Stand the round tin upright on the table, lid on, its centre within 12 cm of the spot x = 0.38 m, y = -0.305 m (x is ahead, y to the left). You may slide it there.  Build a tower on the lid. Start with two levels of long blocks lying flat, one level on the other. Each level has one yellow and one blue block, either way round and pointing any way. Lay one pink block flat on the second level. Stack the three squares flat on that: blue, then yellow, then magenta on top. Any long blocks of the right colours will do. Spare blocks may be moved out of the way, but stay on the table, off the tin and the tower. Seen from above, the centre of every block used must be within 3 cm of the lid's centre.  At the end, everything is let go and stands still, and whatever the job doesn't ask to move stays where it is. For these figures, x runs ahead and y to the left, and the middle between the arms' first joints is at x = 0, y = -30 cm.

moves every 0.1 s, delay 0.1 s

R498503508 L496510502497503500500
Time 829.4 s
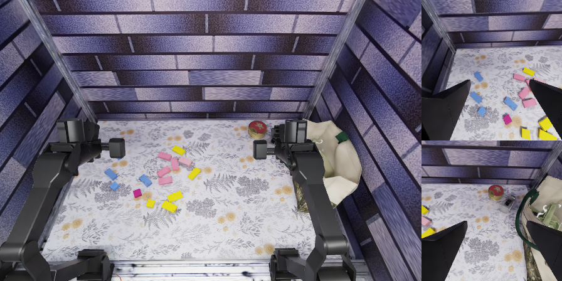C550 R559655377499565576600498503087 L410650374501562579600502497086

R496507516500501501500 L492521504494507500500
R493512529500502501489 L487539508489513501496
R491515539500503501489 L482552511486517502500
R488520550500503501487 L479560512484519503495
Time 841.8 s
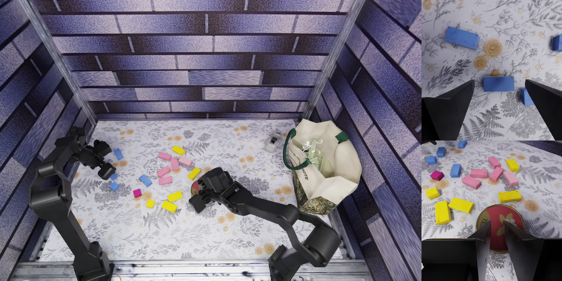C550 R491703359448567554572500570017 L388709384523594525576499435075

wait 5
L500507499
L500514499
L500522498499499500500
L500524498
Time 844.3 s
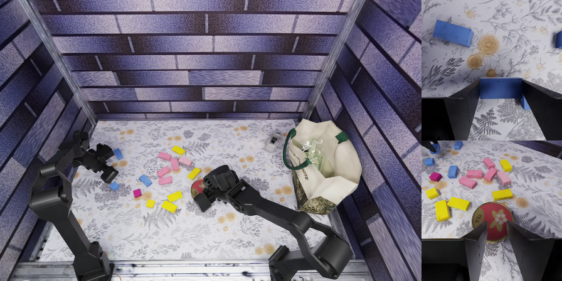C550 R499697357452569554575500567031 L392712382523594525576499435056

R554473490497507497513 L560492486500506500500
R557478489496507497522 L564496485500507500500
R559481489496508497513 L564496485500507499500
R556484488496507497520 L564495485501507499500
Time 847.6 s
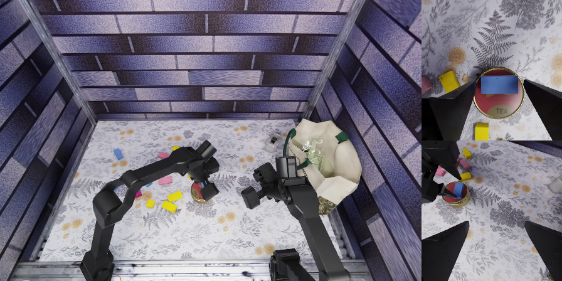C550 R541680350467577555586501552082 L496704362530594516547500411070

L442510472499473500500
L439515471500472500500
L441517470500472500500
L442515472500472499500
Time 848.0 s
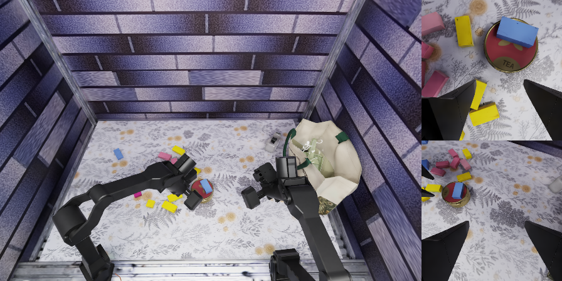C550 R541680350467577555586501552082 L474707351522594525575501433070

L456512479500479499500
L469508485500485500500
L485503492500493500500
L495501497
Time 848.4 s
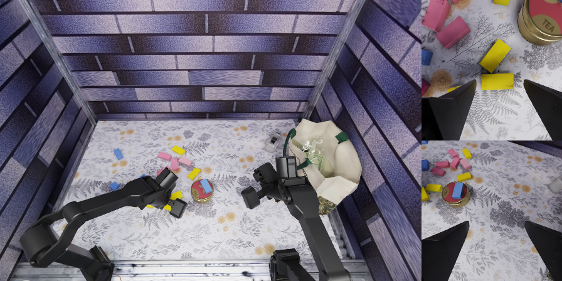C550 R541680350467577555586501552082 L458710343514594531590501457070

hold
hold
hold
L501506500500500500506
L502512501500500500506
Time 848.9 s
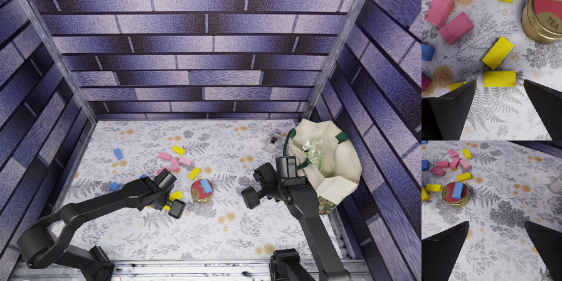C550 R541680350467577555586501552082 L458711344514594531590501457071

L502518501499500500505
L502520501
L501516500500499500492
L500512500500500500492
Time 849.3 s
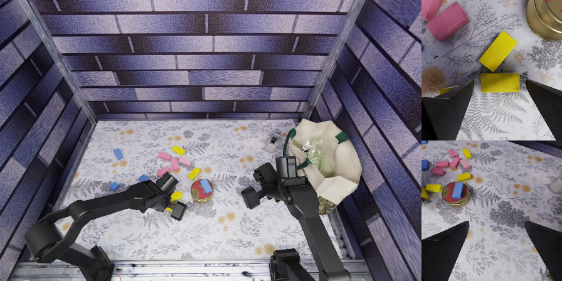C550 R541680350467577555586501552082 L459717344514594531590501456075

L500506500500500500479
L500503500500500500486
L500501500500500500490
L500501499500500500495
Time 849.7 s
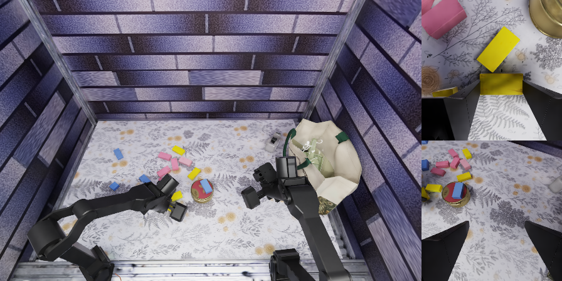C550 R541680350467577555586501552082 L459719344514594531590501457056

L500500500500500500495
L499501500500499500495
L500500500500500500505
hold
L500491500
L500482499
L511472505500507500500
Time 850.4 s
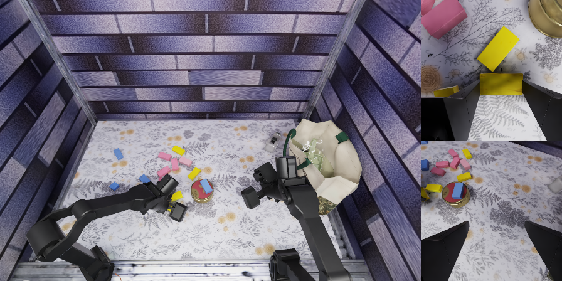C550 R541680350467577555586501552082 L459718344514594530590501457056

L523469512500515500500
L539473520501525500500
L548481523501531500500
L548486523500531500500
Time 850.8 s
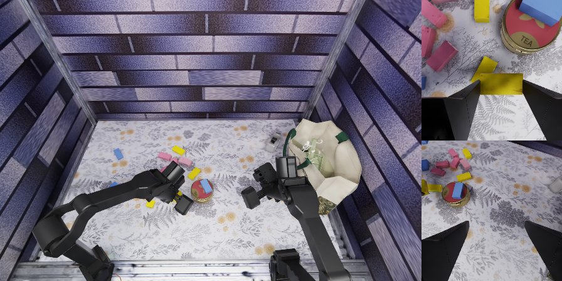C550 R541680350467577555586501552082 L472707351522594525573501432056

L545486522500530500500
L533490516500522500500
L524492511501515500500
L511497505500507500500
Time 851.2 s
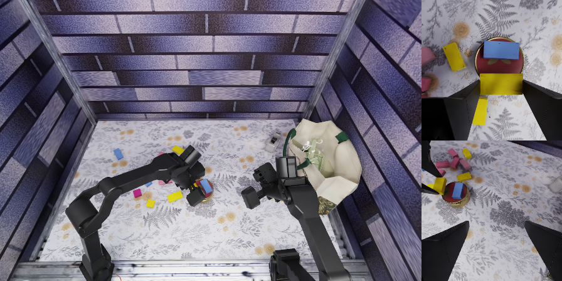C550 R541680350467577555586501552082 L485703357529594516549500413056

L504498502
hold
hold
hold
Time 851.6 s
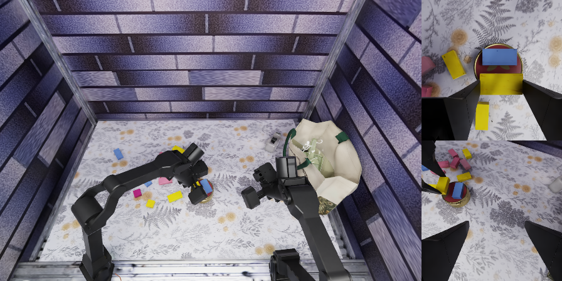C550 R541680350467577555586501552082 L487703358530594515546500411056

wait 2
L503508501
L507515502500501500500
L505517501
L502514501
L500509500500500500518
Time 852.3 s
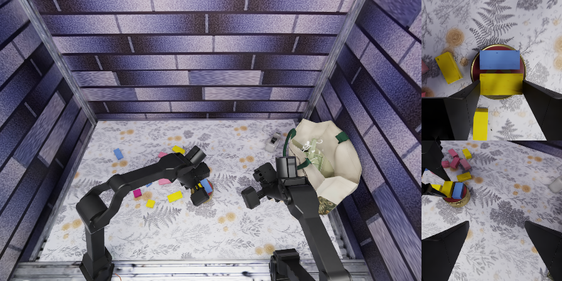C550 R541680350467577555586501552082 L488708358530594515545500411056

L500504500500500500518
L499491500500500500511
L499482499
L484476498501501500492
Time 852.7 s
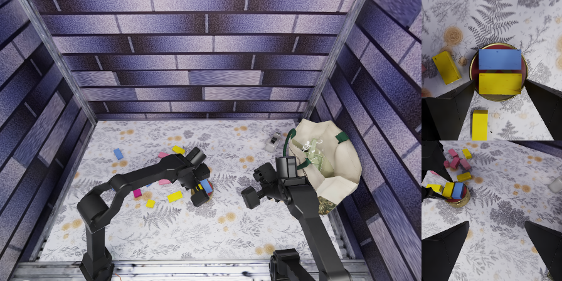C550 R541680350467577555586501552082 L488708358530594515545500411073

L469476496501502500492
L452485494500502501486
L444491492500503500490
L451512493500503500489
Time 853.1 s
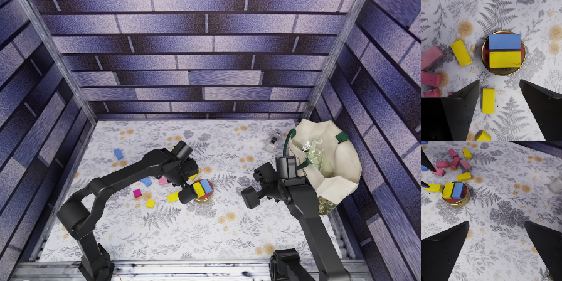C550 R541680350467577555586501552082 L472699356530594514543500410046

L464528495
L483532497500501501495
L494526499
L500513500
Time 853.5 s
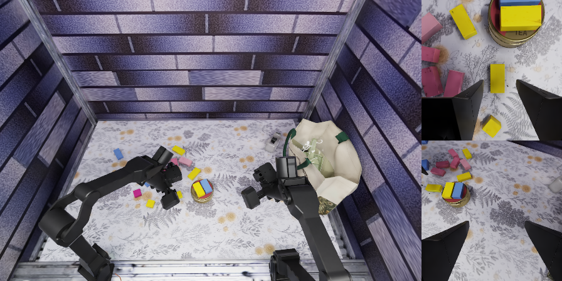C550 R541680350467577555586501552082 L463708355531594514541500409048

L500506500
L499500500
hold
L500506500
L500512501
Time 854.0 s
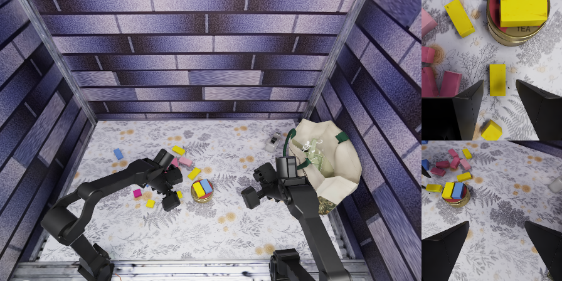C550 R541680350467577555586501552082 L463711355530594514541500409047

L499518501
L499521501
L499517500499500500490
L500512500499500500490
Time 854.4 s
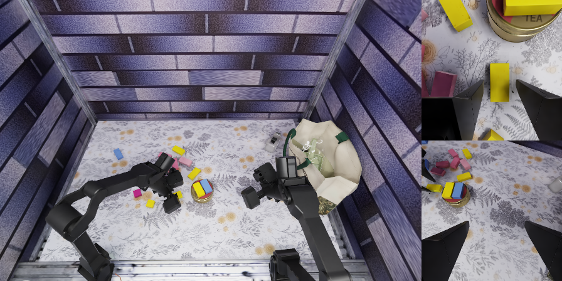C550 R541680350467577555586501552082 L463718355530594514541500409038

L500506500500500500482
L500503500500500500486
L500501500500500500492
hold
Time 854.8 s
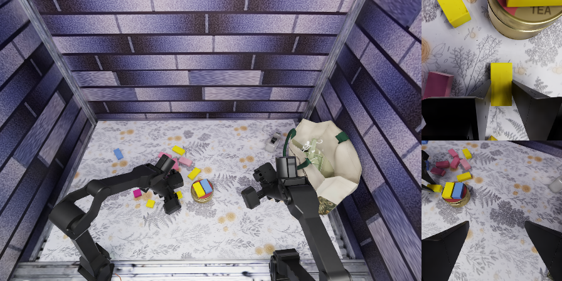C550 R541680350467577555586501552082 L463720355531594513541500409025

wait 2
L499500500500500500506
L499488500
L499477499
L509460502
L518451504501499499500
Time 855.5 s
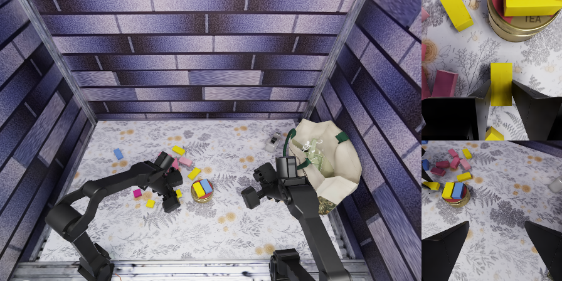C550 R541680350467577555586501552082 L463714355530594513541499409025

L537460509501497499500
L549477512500496500500
L544491510499497500500
L532496508500497500500
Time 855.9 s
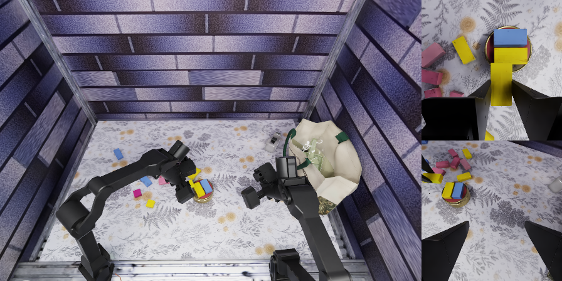C550 R541680350467577555586501552082 L478701359530594515544500410025

L514500504
L505500502
L500500501
hold
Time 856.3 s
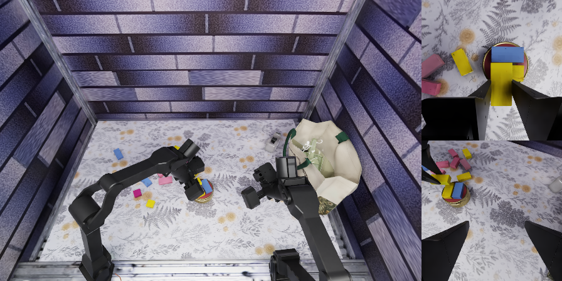C550 R541680350467577555586501552082 L483701360529594516546500411025

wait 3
L506501503
L512502506
L515505508500501500500
L517509509
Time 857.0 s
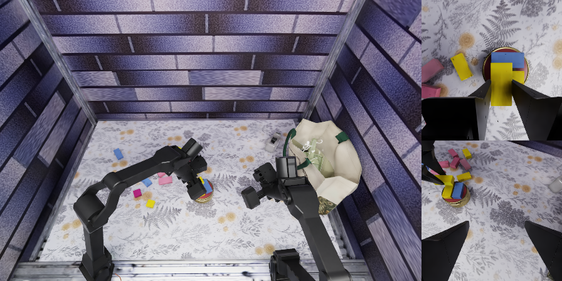C550 R541680350467577555586501552082 L486701362530594516546500411025

L511511506
L504510503
L500506501500500500516
L499504501499500500516
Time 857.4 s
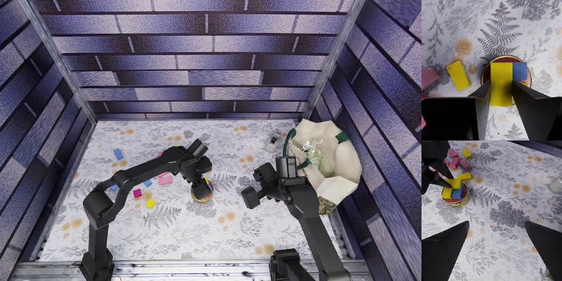C550 R541680350467577555586501552082 L490705364530594515545500411028

L499491500500500500510
L500480499
L481477503500497500505
L462481507500494500505
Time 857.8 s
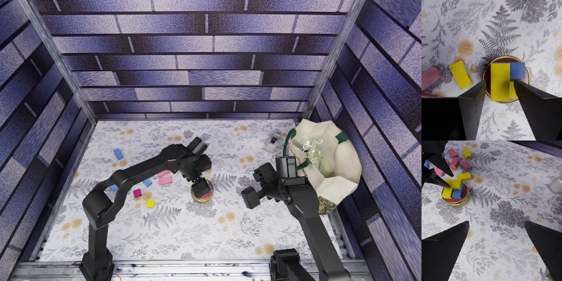C550 R541680350467577555586501552082 L488700364530594515546500411042

L444495510500492500511
L439504510500491500507
L436513509499491501511
L437514510500491501506
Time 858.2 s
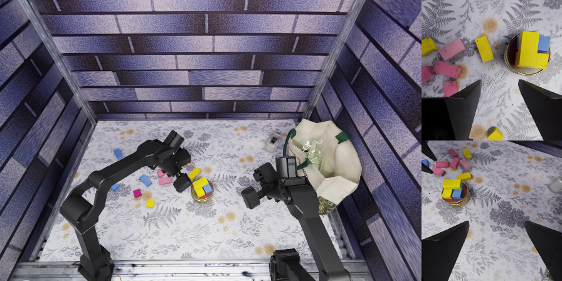C550 R541680350467577555586501552082 L468699368528594518555500417055

L438517510500491500511
L438519510500491500506
L441519509500492500510
L445518509501492500506
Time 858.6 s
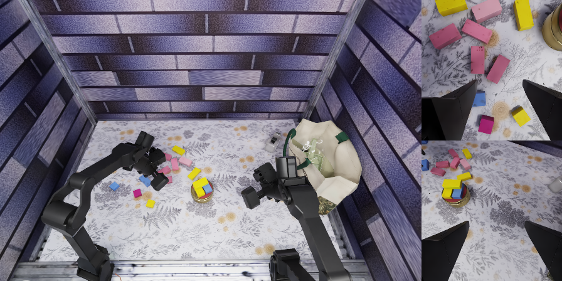C550 R541680350467577555586501552082 L443706372525594521566499424068

L459513507501494500507
L471509505500496500500
L486504502
L495502500
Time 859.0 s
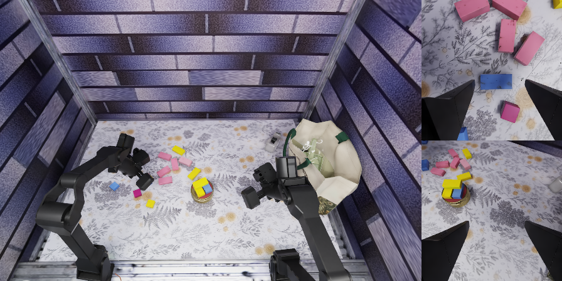C550 R541680350467577555586501552082 L428710374524594524571500429074

hold
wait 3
L501506500
L501511500
L501517500
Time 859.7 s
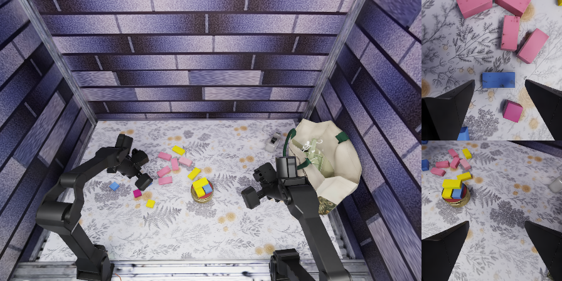C550 R541680350467577555586501552082 L428712374524594524571499429074

L500520500
L500516500500500500493
L500511500500500500493
L500506500500500500479
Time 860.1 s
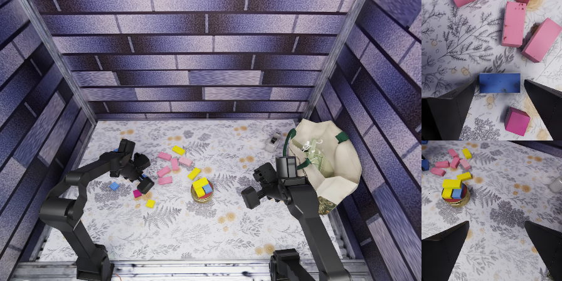C550 R541680350467577555586501552082 L428718374524594524571500429067

L500503500500500500487
L500501500500500500491
L500501499500500500495
L500501499500500500495
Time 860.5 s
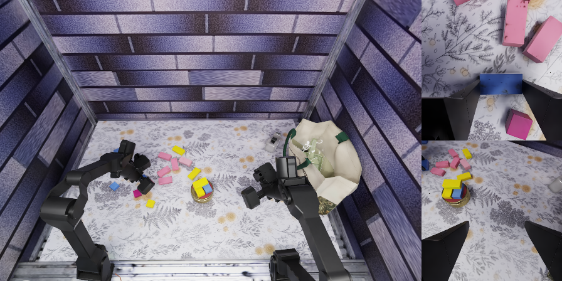C550 R541680350467577555586501552082 L428719374524594524571500429056

L500501500500500500495
L500500500500500500505
L500488499
L500476499
L520468495500489500500
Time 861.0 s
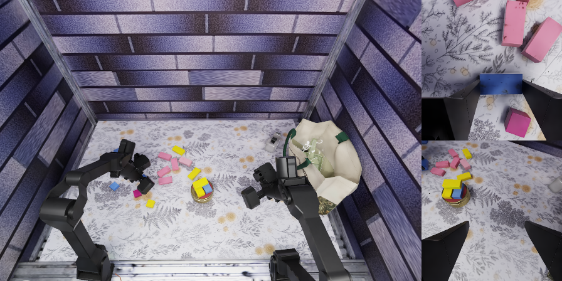C550 R541681350467577555586501552082 L428717374524594523571499429056

L540467490500478500500
L557472485500470499500
L561477484500467499500
L564481483500465499500
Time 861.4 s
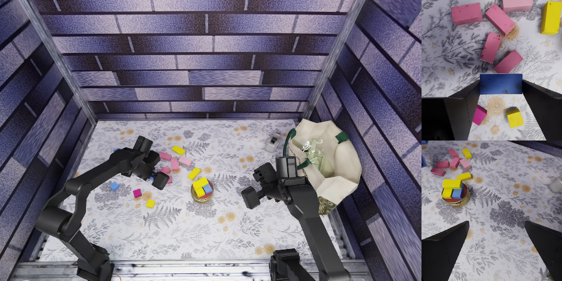C550 R541681350467577555586501552082 L445705370515594529588500453056

L564482483500464499500
L565486482500464499500
L565489482501464499500
L563494482500465499500
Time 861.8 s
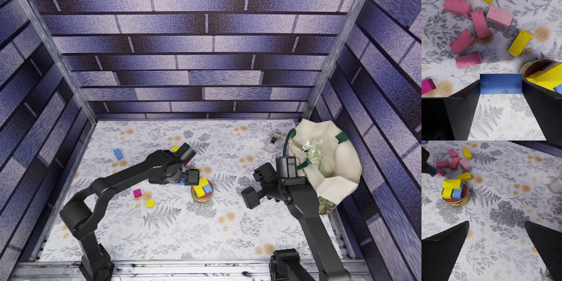C550 R541681350467577555586501552082 L471699362498594533600502501056

L561497482500466499500
L547499487500474499500
L534499491501481499500
L516499497500492500500
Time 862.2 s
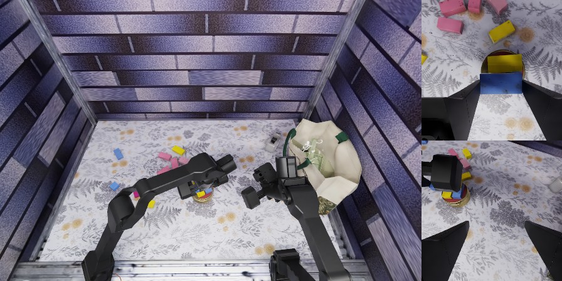C550 R541681350467577555586501552082 L493699356484594530591502541056

L505499499
hold
hold
hold
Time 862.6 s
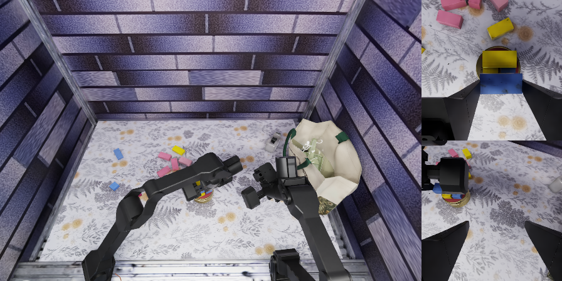C550 R541681350467577555586501552082 L495699356482594530589503546056

hold
L500505501
L500509503
L500513502500501500500
L500513502
L500511501
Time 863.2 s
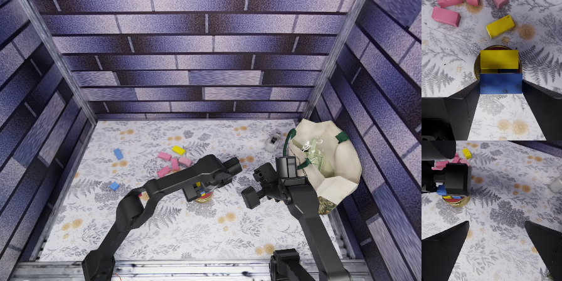C550 R541681350467577555586501552082 L495703356482594530589502545056

L500507501
L500504500500500500516
L500502500500500500516
L500491500500500500510
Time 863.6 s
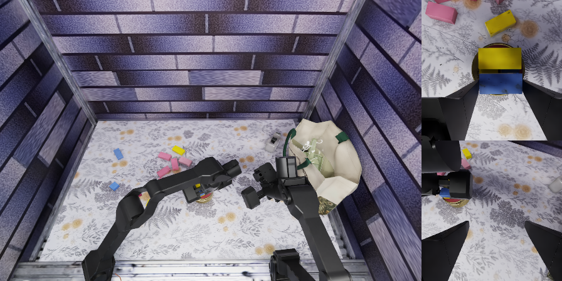C550 R541681350467577555586501552082 L495706357482594530589502545067

L499481500
L483477507501504499500
L465481514501507500500
L451494521501509500500
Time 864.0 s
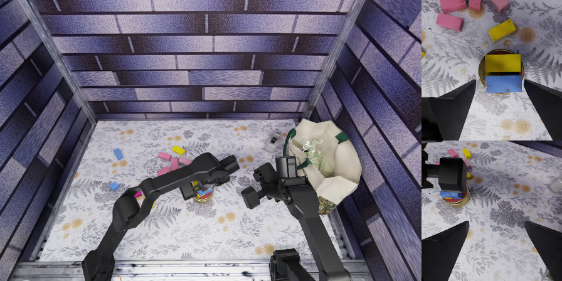C550 R541681350467577555586501552082 L489698359484594531591502541071

L445504524500510500500
L443515524500510500500
L444519523500510500500
L449522521501510501500
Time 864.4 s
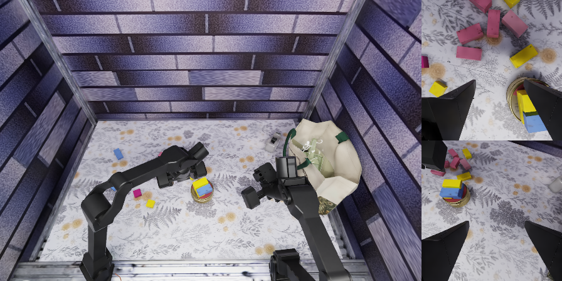C550 R541681350467577555586501552082 L469702367488594532595502530071

L452523520501509501500
L464518515500507500500
L475512511500505500500
L489505505
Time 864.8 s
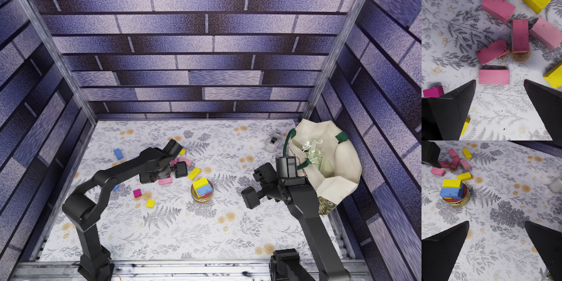C550 R541681350467577555586501552082 L452710374492594532598502519071

L496501501
hold
hold
hold
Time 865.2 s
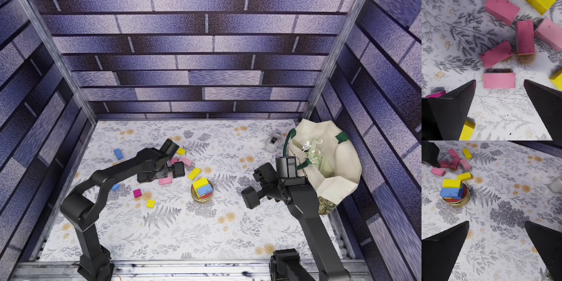C550 R541681350467577555586501552082 L451710375492594533598502518071

hold
L501506500500500499506
L501512500500499500506
L501517500500500500505
L501520500
L501516500500500500491
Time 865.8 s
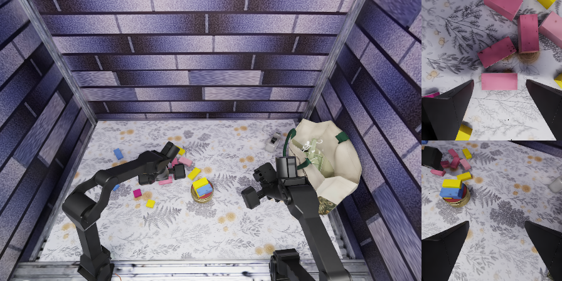C550 R541681350467577555586501552082 L451715375493594533598501518077

L501511500500500500491
L500506500500500500479
L500504500500500500485
L500501500500500500490
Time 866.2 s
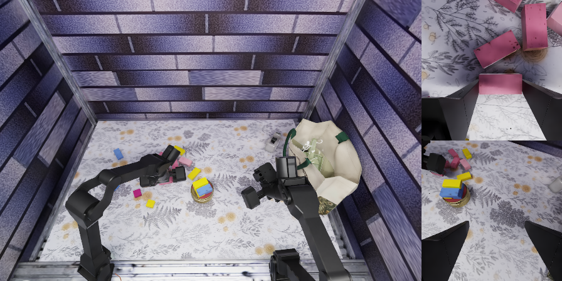C550 R541681350467577555586501552082 L451719375493594533598501518058

L500500500500500500495
L499500499500500500495
L500500500500500500495
L500500500500500500505
hold
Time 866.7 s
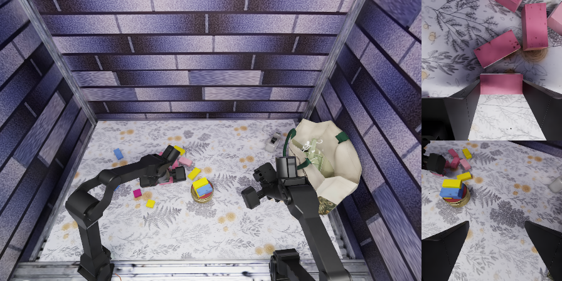C550 R541681350467577555586501552082 L451719375493594533598501518056

L500489500
L500478499
L514464494500497500500
L528458488500495500500
L544461480500492500500
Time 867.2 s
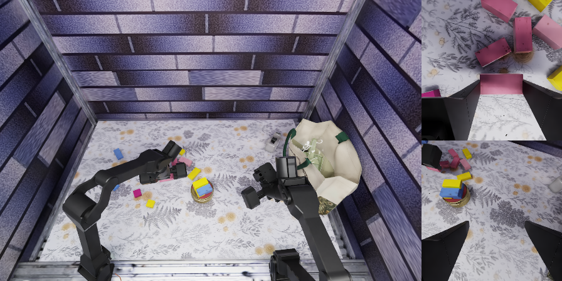C550 R541681350467577555586501552082 L454710373492594532598502520056

L551468475500491500500
L557478472500489500500
L558484473500489499500
L557491474500489499500
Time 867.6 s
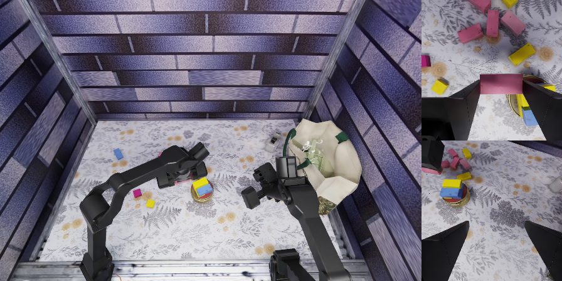C550 R541681350467577555586501552082 L475698364487594532594502533056

L556496475500490499500
L542499481500492500500
L530500486500494500500
L514500494
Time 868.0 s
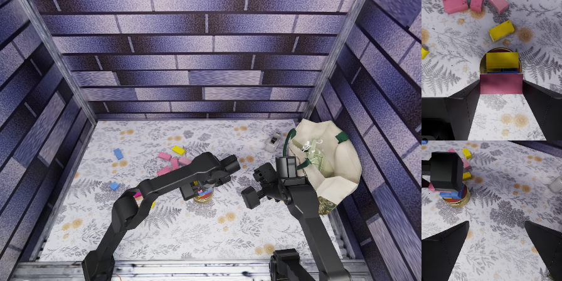C550 R541681350467577555586501552082 L496697354483594530589502545056

L505499498
hold
hold
hold
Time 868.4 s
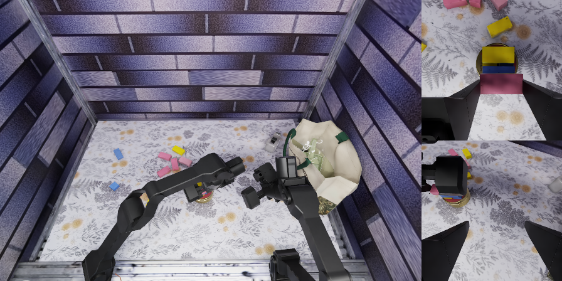C550 R541681350467577555586501552082 L497697354482594530588502547056

hold
L497502506
L493503512
L492507516
L492510517
